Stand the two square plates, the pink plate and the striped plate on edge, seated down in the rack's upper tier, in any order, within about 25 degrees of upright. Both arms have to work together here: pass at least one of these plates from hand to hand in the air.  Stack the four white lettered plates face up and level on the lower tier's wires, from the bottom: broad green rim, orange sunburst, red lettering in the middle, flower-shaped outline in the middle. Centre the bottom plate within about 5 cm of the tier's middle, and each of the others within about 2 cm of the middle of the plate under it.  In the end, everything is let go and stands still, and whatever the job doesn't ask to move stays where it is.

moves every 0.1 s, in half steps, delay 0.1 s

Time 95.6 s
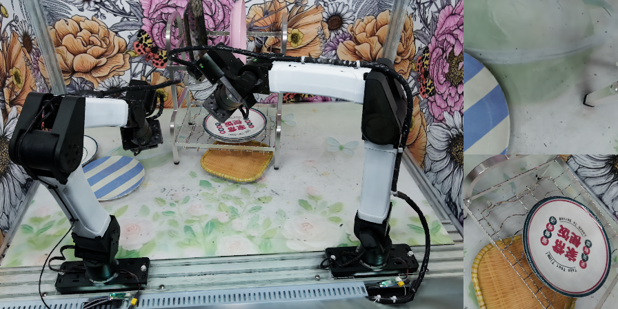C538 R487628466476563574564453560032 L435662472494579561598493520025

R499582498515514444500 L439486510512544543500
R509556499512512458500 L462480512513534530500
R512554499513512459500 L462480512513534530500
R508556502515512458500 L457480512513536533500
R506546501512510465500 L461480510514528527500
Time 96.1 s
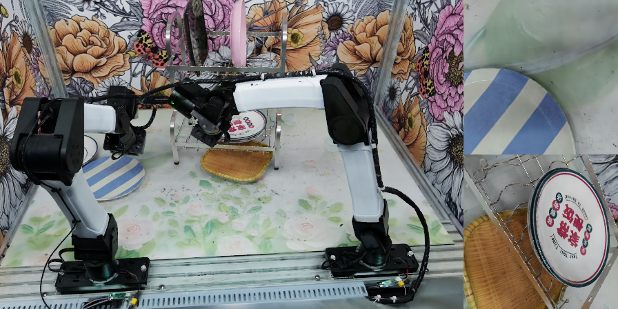C538 R483643466498561579550432554033 L422665471489577562599516497026

R504564495512510460500 L458482509513530530500
R507568495512510458500 L454480510514534534500
R506548498511508466500 L462478512514528527500
R509552496511506466500 L457478512514530531500
R512548496512506468500 L456478513514536534500
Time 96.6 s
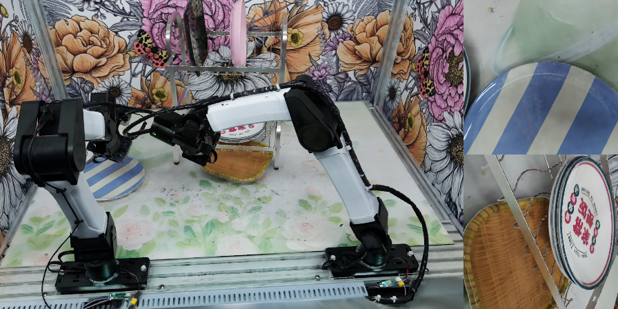C538 R480656465510558581538423551033 L413667470485576564593532484026

R509548499513506469500 L441482509513538540500
R508552497510504469500 L438484509512540545500
R512548496510504472500 L442484511513544547500
R513538498509504474500 L442486511511544548500
R513528498510502479500 L442488511510544546500
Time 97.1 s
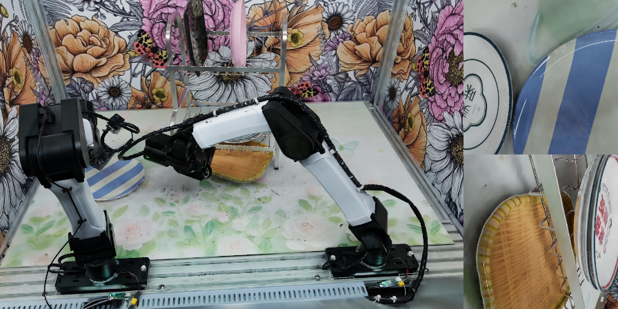C538 R479667465518554582529417548033 L398669468480570568576555466026

R515524497508502480500 L442490511508544548500
R515522497508502483500 L444490510508544548500
R514524495508502483500 L445490509510544549500
R514522495508502483500 L450490508510542546500
R512520496506502484500 L454488507509538542500
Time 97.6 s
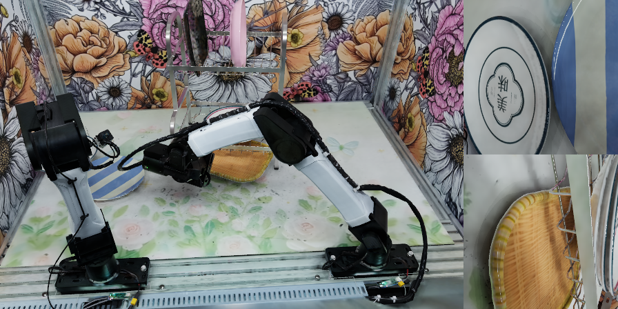C538 R479671465521552583526415547033 L386671466476566571553570453026

R513512498507500485500 L472482512509530530500
R515506497505500487500 L479482512509526528500
R515502497505500487500 L481484511509524523500
R518502498504500485500 L484486509510518518500
R518502498504500485500 L485488506509516516500
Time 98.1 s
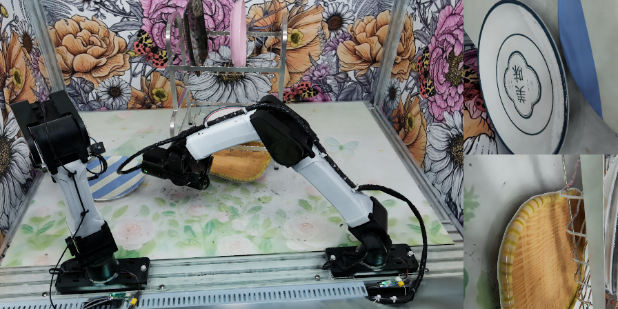C538 R478673465521551583525415546034 L378672465475561575531578446026

R519502496504500485500 L488488508507516514500
R517504496505500487500 L488488508508514512500
R514506495504500488500 L490490507507514510500
R512510496500500490500 L490488507507512510500
R511510498498502494500 L491486508507510510500
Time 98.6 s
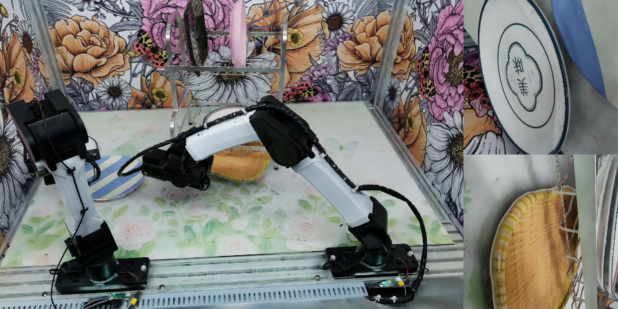C538 R479672465523548585521413544034 L375673465476560576522580444026

R507506500 L491486508507510507500
L491488508507508507500
L493486507508506504500
L498484511508506504500
L501482512508506502500
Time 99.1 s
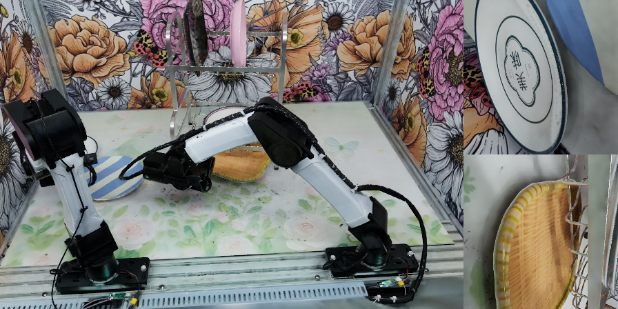C538 R480673464525548584520412544034 L373674464475559577518580443026

L502484511507504500500
L502484511507504500500
L501484509507502500500
L501486509507502500500
L500488507507502500500
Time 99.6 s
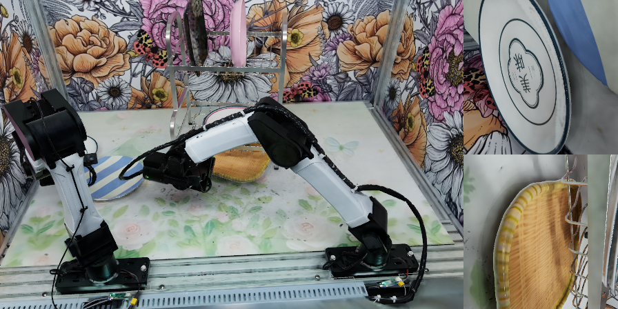C538 R480673464525548584520412544034 L373673465476558578517581444026

L499490506
L499494503
hold
hold
hold
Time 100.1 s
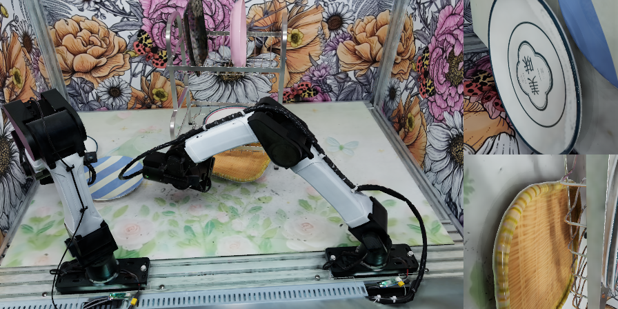C538 R480673464524548584520412544034 L373672465477556580516583446026

hold
hold
R497518502501498502500
R495534506501498504500
R498556511
R504572512500496500500
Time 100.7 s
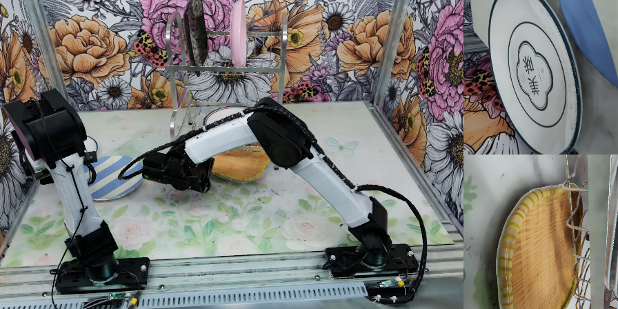C538 R479675465523548585522413543034 L373672465477556580516583446026

R511576519
R514570527501496497500
R515546536
R514528539500498500500
R517522539
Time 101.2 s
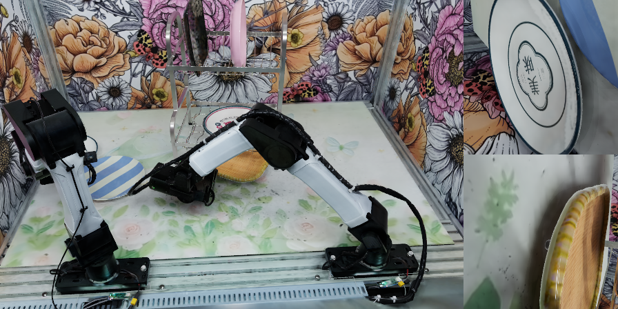C538 R481685469523545586520411541034 L373672465477556580516583446026

R522524539492498498500
R527524535491498497500
R527524532489498498500
R521524517487498499466
R516524506486498500466
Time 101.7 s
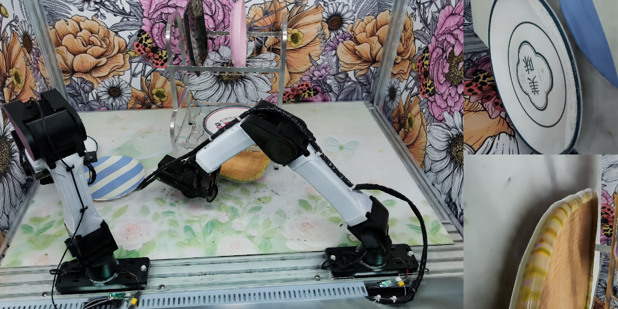C538 R484687476524544587520410540013 L373672465477556580516583446026

R513506494484498499487
R510508483476496500489
R507500478471496503489
R503494473469496504490
R502494467467496505490
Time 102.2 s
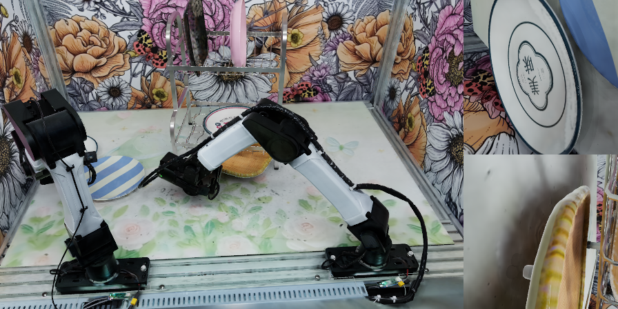C538 R485683476525541588519409537011 L373672465477556580516583446026

R499492464467496505490
R500494461467496505490
R500494458467496505490
R498494451465494505490
R495492443463494506490
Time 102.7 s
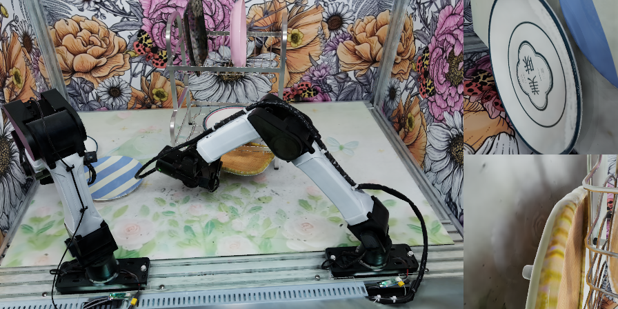C538 R485680474525549584522413544011 L373672465477556580516583446026

R491490438463494506490
R489488435464494508490
R485494425468494507490
R485498418473496507490
R483502412477496506490
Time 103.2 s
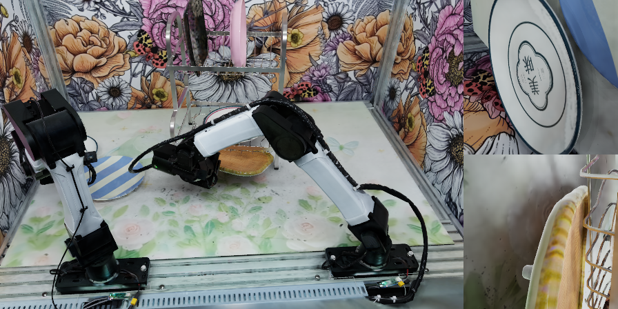C538 R483677467524557579524418552011 L373672465477556580516583446026

R485506411479496505490
R487508414481498504490
R488508419482498502490
R489510420481500501490
R493514422484500499490
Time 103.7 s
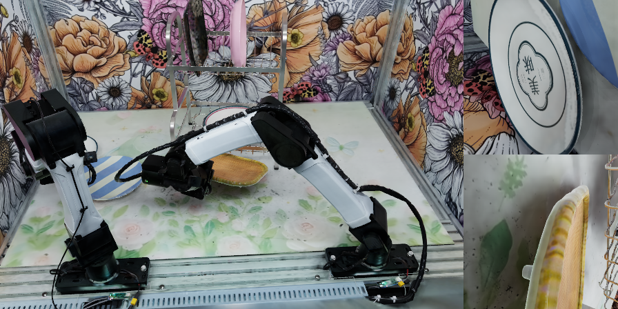C538 R479676455520560577525421555011 L373672465477556580516583446026

R496518423485500496490
R499520425487500495490
R499516428487500492490
R501514431487500492490
R504514446487502492490
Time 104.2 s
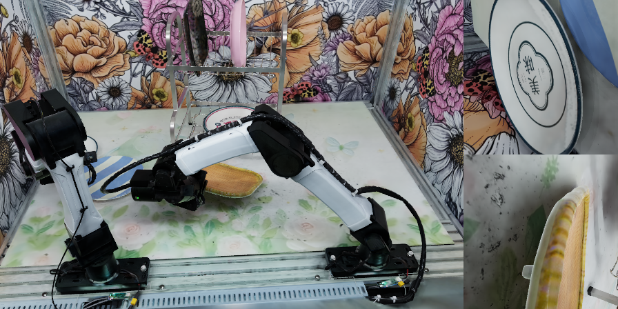C538 R475675444519562576526422557011 L373672465477556580516583446026

R509502453488502494490
R509488457490502492490
R506480462490500492490
R503472466491498494490
R507476478495498493490
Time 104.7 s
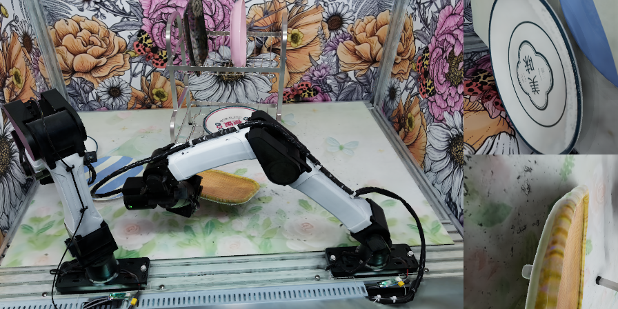C538 R473674436519565573527425560011 L373672465477556580516583446026

R513482491500498493490
R513484498502498492490
R513486498503498493490
R513486498503498493490
R512486499503498493490
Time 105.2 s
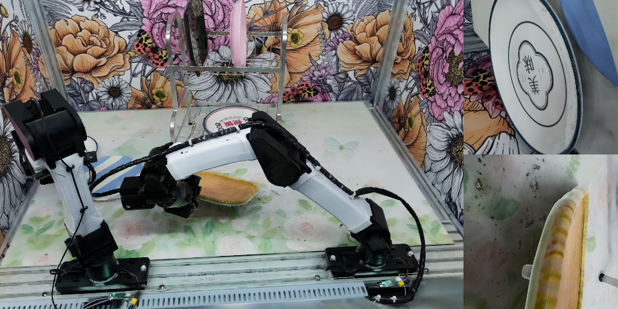C538 R473673434519567572527426561011 L373672465477556580516583446026

R512486499503498493490
R507486500
R506488501
R501488502
R499490503
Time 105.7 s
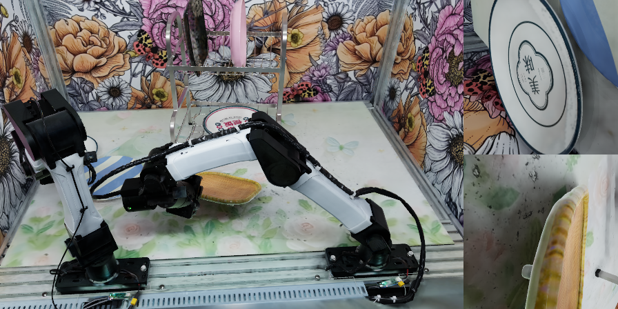C538 R474673434521566572524425562011 L373672465477556580516583446026

R499490503
R498490504
R498490504
R498490504
R499492503
R499492503
R499492503
R498494501
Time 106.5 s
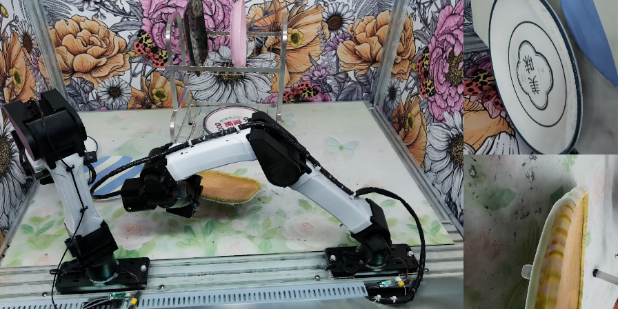C538 R474672434521565573524424561011 L373672465477556580516583446026

R500496500
hold
hold
hold
hold
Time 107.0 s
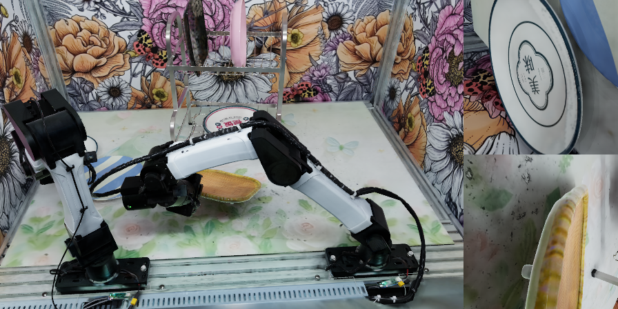C538 R474671434520565573524424561011 L373672465477556580516583446026

hold
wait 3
R500480500503500508490
R501458497505500514490
R504418495510498525490
R503386493515498536490
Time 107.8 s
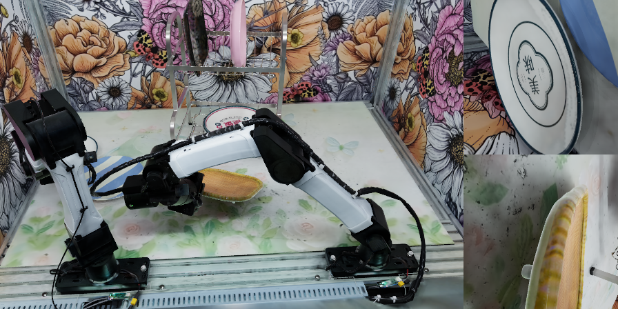C538 R476667434518565574526424560011 L373672465477556580516583446026

R509362492519498542490
R512354492520498547490
R514356493521498549490
R517362493520498547490
R518364495521498549490
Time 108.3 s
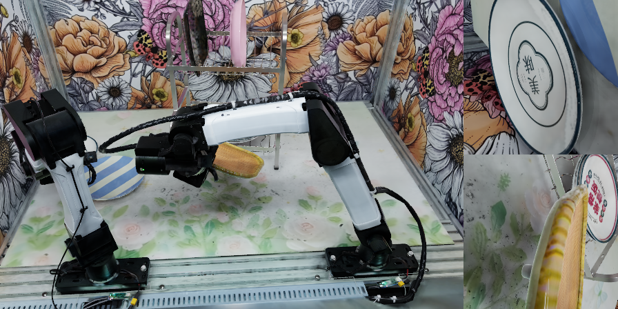C538 R480640431500560580542427555011 L373672465477556580516583446026

R518364495521498549490
R519362496521498551490
R520358498521498551490
R522358500521498551490
R522356500521498551490
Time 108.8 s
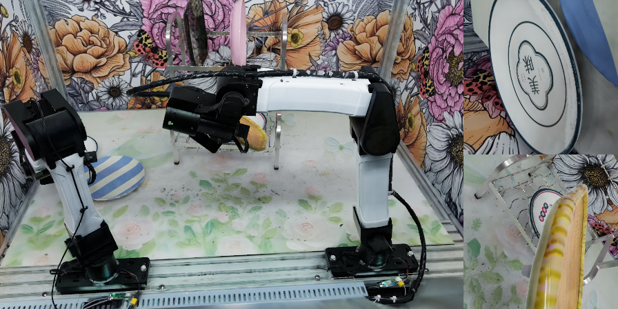C538 R487612430481548586560437549011 L373672465477556580516583446026

R521356505520500554490
R520352508519500555490
R522346519518502558490
R523340526516504562490
R525342543515506565490
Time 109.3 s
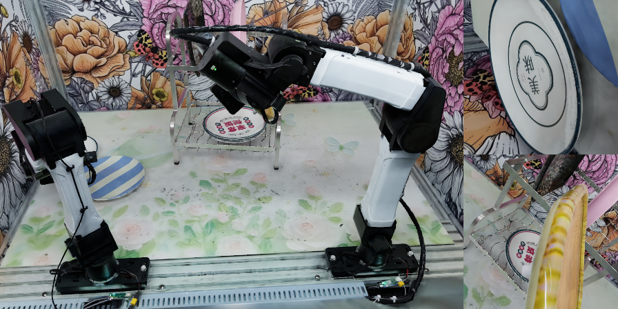C538 R496586431469531590575450543011 L373672465477556580516583446026

R528348561512508567490
R529362584512510567490
R523372596512506567490
R505396591513498561490
R485420583513490554490
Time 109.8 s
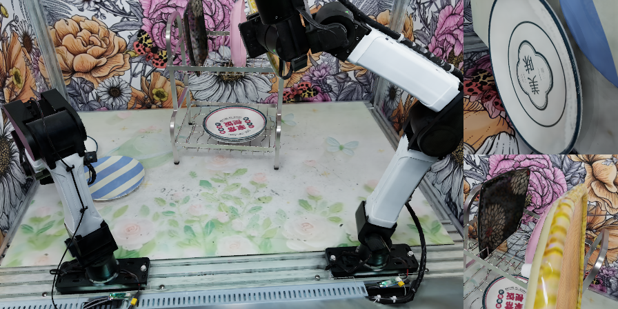C538 R510563446474514596592473529011 L373672465477556580516583446026

R470434576514486549490
R459446553514482541490
R456450557516480540490
R453458566516480537490
R460458583519484538490
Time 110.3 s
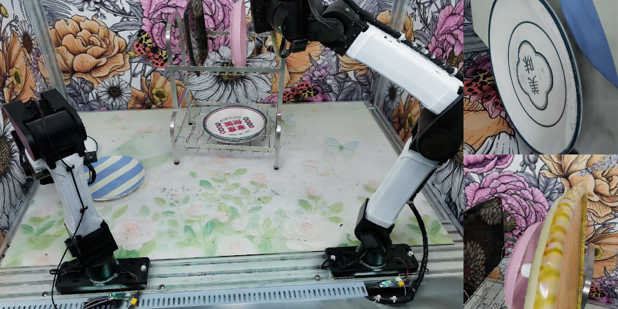C538 R515559461478506597596487523011 L373672465477556580516583446026

R459464589521484537490
R452472589521482534490
R452476579520482530490
R456474574521482527490
R461470573524480527490
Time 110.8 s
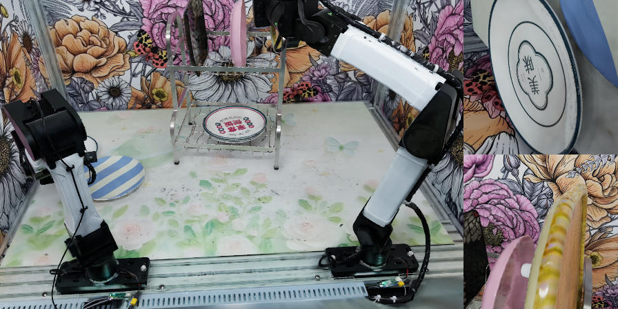C538 R517562478483503598598493518011 L373672465477556580516583446026

R466468570524480525490
R468472566526482523490
R467472554526482521490
R466470545525480519490
R466458531525480519490
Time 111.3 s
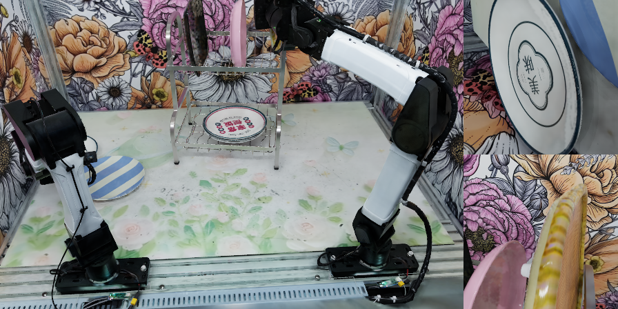C538 R518567489484501599599494516011 L373672465477556580516583446026

R468456524527482518490
R470458523526482516490
R471462522523482516490
R471464518523484516490
R470464513523484516490
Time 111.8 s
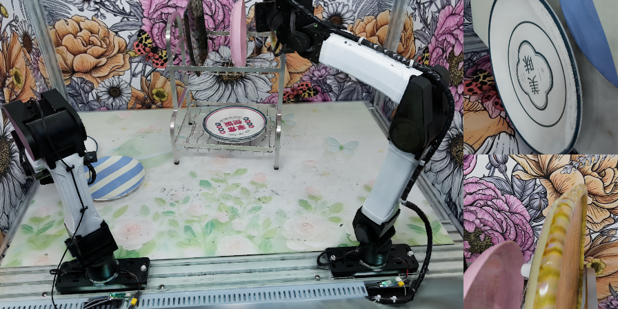C538 R519570493484499599599494516011 L373672465477556580516583446026

R466466511521482517490
R470466509521482517490
R471464508521484517490
R473462507521484517490
R475452505522484519490
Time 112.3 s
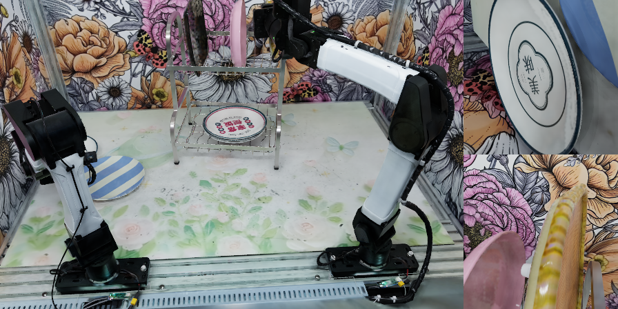C538 R517575494483501599598493517011 L373672465477556580516583446026

R476444504524484520490
R476438504524484520490
R476440504524484520490
R476442504522484519490
R476440504522484519490
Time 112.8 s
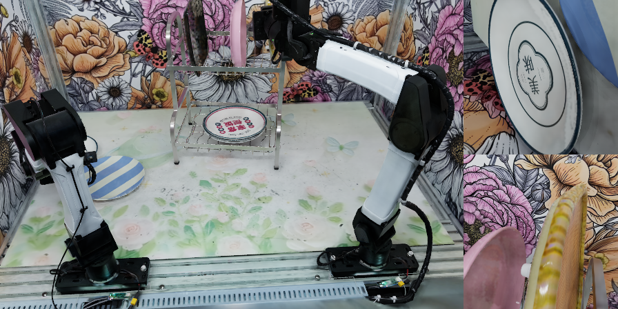C538 R517575494483501599598493517011 L373672465477556580516583446026

R478444503522486519490
R480448502520488515491
R483454500517490515490
R491458497515492511491
R499460496512496511490
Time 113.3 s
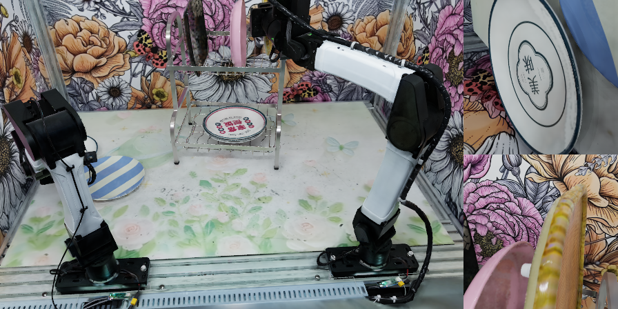C538 R514572495477495597597496522011 L373672465477556580516583446026

R504466495510500508490
R505476497506502505491
R503490498
hold
R501508502
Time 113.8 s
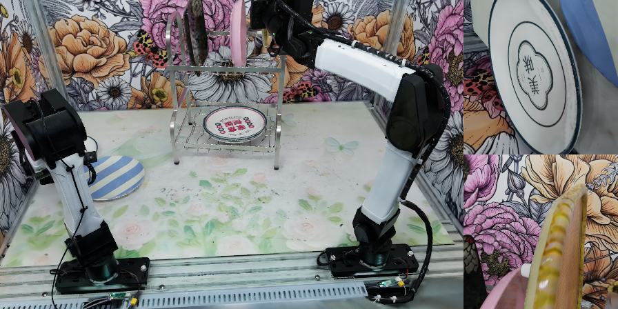C538 R514566495476488596597500524011 L373672465477556580516583446026

R501508502
R500508500
R498508501
R500508500
R500508500
R498508501
R500508500
R498506501
R500504500
hold
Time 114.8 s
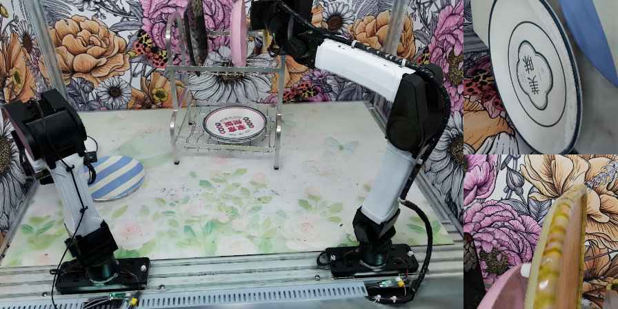C538 R514567495477489597597499523011 L373672465477556580516583446026

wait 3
R500508500
R502514499496500501490
R502516499
R502522499
R503526498
R503520498
R507510495
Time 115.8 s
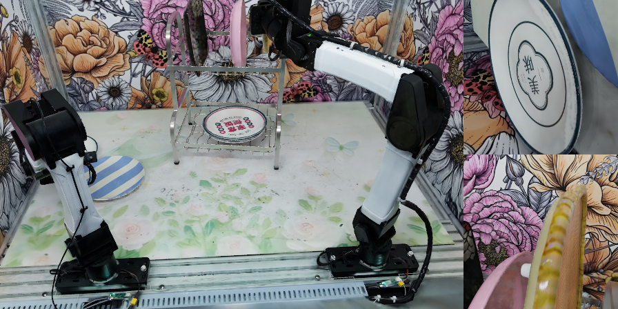C538 R514572495477494597597497523011 L373672465477556580516583446026

R507502493503500508491
R507500493503500508490
R509500492504500509490
R510494490505500511491
R509492489505500511491
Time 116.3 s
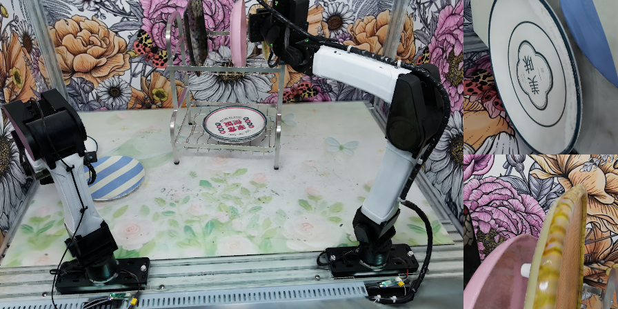C538 R513577496476495597597496523011 L373672465477556580516583446026

R511492488507500510491
R511490488508500512490
R514488488508500512490
R512488489508500512491
R511488488508500512491
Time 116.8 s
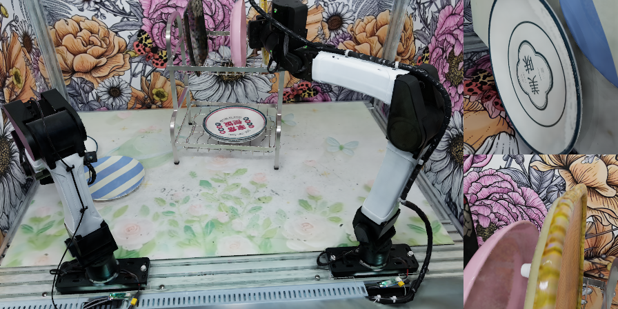C538 R513580496476496597597495523011 L373672465477556580516583446026

R511486488508500512490
R511488488508500512491
R514488488508500512491
R514488488508500512490
R512488489507500510491
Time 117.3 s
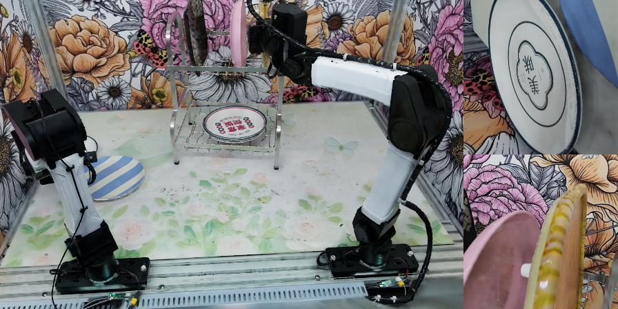C538 R513583496476495597597496523011 L373672465477556580516583446026

R511488488507500510491
R511488488507500510491
R511492488507500510491
R512492489508500512491
R512490489508500512491
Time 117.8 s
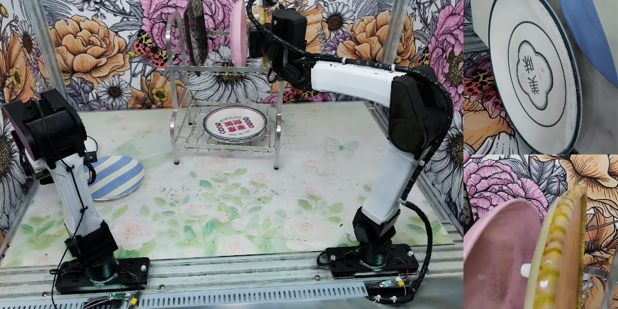C538 R514586496476495597597496523011 L373672465477556580516583446026

R510492490505500511490
R509496492504500509491
R509500492504500509491
R509504492503500508491
R509510492503500508491
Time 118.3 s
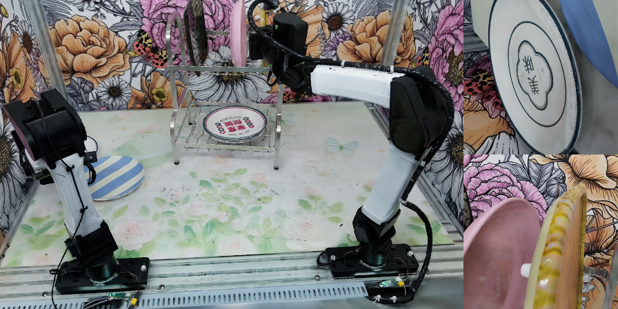C538 R514586496477493597597497523011 L373672465477556580516583446026

R507512493502500506491
R505516494
R504520495
R504522495
R504528495
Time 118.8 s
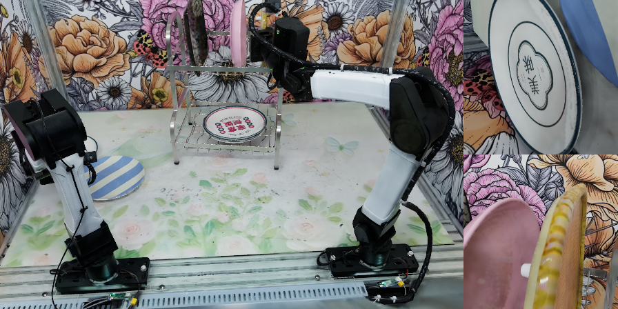C538 R514587495477489597597499523011 L373672465477556580516583446026

R503532498
R503538498492500498490
R502538499491500497491
R499536498491498497491
R502536499491500497491
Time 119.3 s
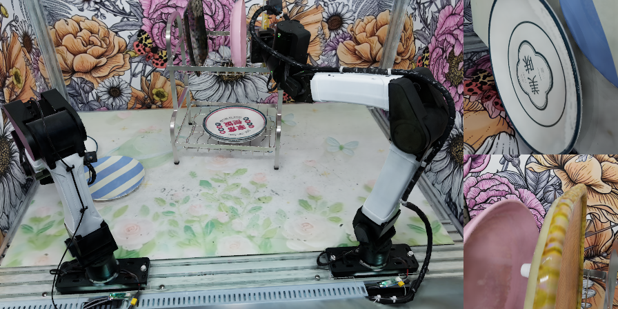C538 R515587495478487597597500522011 L373672465477556580516583446026

R502536499491500497491
R500536500489498495491
R500536500489500495491
R500536500489498495491
R497536499489498495491
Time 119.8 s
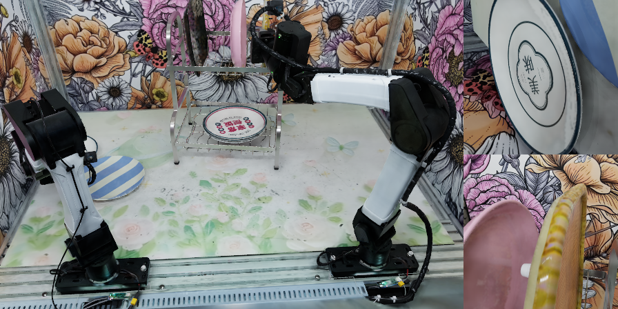C538 R515587494478486597597501522011 L373672465477556580516583446026

R497536502488500494491
R500500500500500500491
R500500500
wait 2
R500500500500500500514 L495510506501498502500
R500500500500500500507 L491520511503498505500
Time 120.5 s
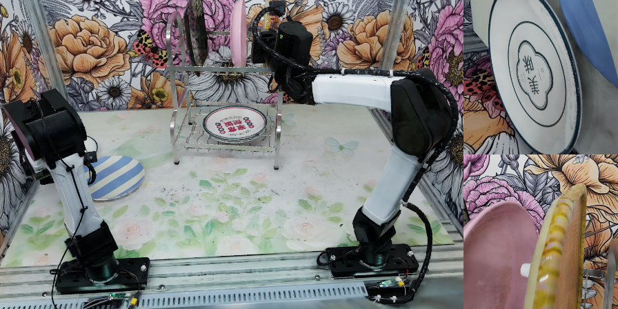C538 R516587494478486597597502523012 L373672465477556580516583446026

R500500500500500500512 L490542517
R502482499505500504505 L491562518
R508476483507502507500 L491566523501498502500
R512478468507502507500 L490558528503498501500
R516482453507502507500 L489536537
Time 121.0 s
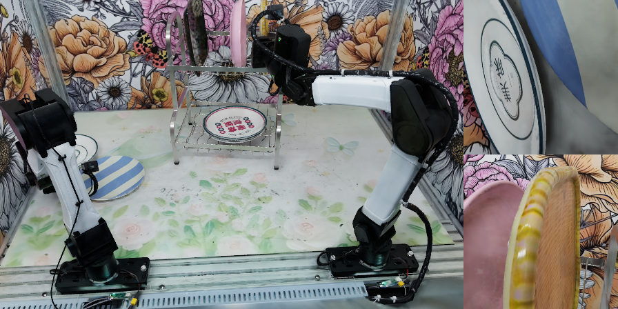C538 R516591493478491597597500522024 L372684467477558578518581445026

R517480444507502507500 L488520542504500502500
R520478448509502506500 L484506547
R518482451509502506500 L487512545
R514486461506504505500 L490514541
R512486465505502504500 L490516538
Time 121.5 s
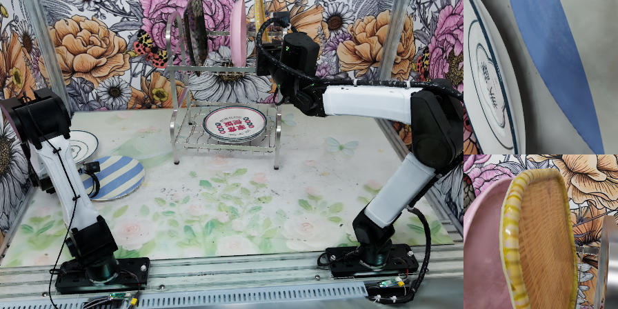C538 R518591484477490597597502523024 L370686473477556579516583446026

R510484472507502503500 L493516529499498498473
R511486473507502503500 L497514517499498498473
R507488475 L500514510498498497491
R506488477 L500508510
R506484484506502501500 L500508510
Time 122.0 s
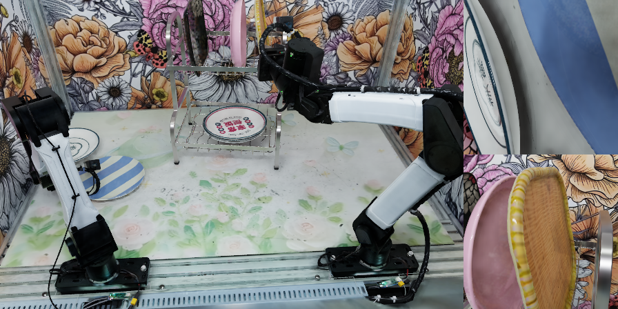C538 R519592479477489597597502523024 L369687476476556579516583446000

R505482489507502503500 L500508510
R505482494506502501500 L502498506
R504484495 L503486501498500497500
R501484494 L503468498
R501484494 L502450499
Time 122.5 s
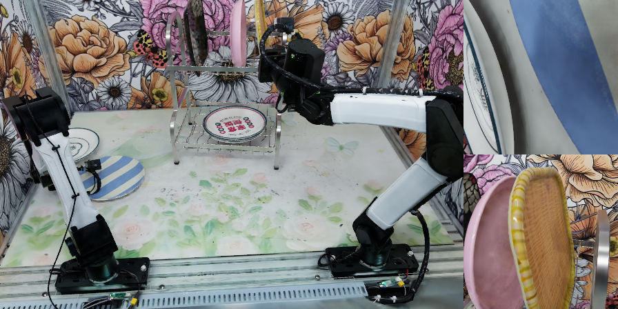C538 R520592478478489597597502523024 L369688476477558578518581445000

R502484496 L499436503
R502486496 L496436505
R503488498 L498448504
R502492499 L500460500
L500466500
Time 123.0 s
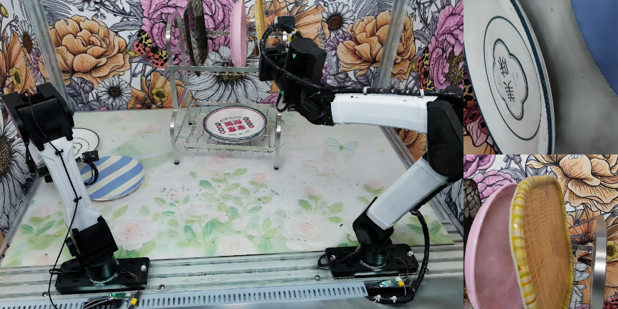C538 R520590477478487597597502522024 L369680477477558578518581445000

L498466501
L496462505
L495458506506500505500
L495456506506500505500
L496462505506500505500
